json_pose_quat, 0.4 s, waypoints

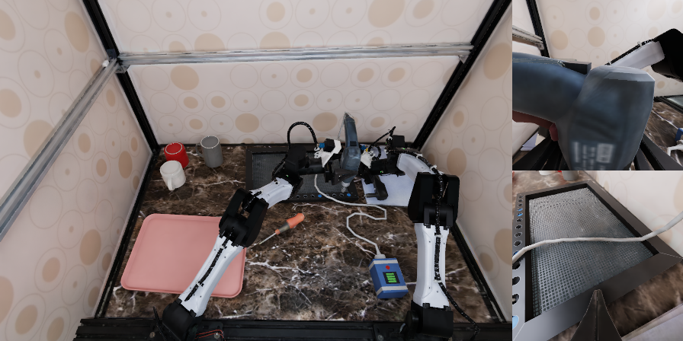R 568 -248 33, 32 74 -59, 91 -40 -1, 0. L 465 -194 199, -2 -99 15, -100 1 -8, 76. Camera -143 84 877, 65 3 -76, 2 -100 -3
{"right": {"position": [0.568, -0.248, 0.033], "rotation": [0.251, -0.747, -0.485, -0.379], "gripper": 0.000}, "left": {"position": [0.465, -0.194, 0.199], "rotation": [0.521, 0.437, -0.485, 0.550], "gripper": 0.076}}

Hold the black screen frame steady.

{"right": {"position": [0.565, -0.250, 0.021], "rotation": [0.245, -0.758, -0.483, -0.363]}, "left": {"position": [0.465, -0.194, 0.195], "rotation": [0.523, 0.442, -0.484, 0.545], "gripper": 0.036}}
